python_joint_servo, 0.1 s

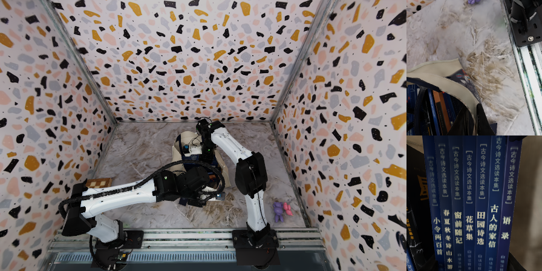R joints 29 119 108 -78 -15 -60, 331 -67 142, -9 24 -97, 100 2 -9, 58. L joints -71 91 80 -43 0 34, 133 -93 206, 19 -56 -81, -93 16 -33, 8. Camera -122 -67 895, 64 -1 -77, 0 -100 0
right.servo_j([0.509, 2.070, 1.892, -1.362, -0.261, -1.055])
right.gripper.move(0.058)
left.servo_j([-1.247, 1.589, 1.396, -0.748, 0.001, 0.587])
left.gripper.move(0.008)

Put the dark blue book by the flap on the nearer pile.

right.servo_j([0.495, 1.988, 1.969, -1.406, -0.317, -0.994])
right.gripper.move(0.018)
left.gripper.move(0.000)
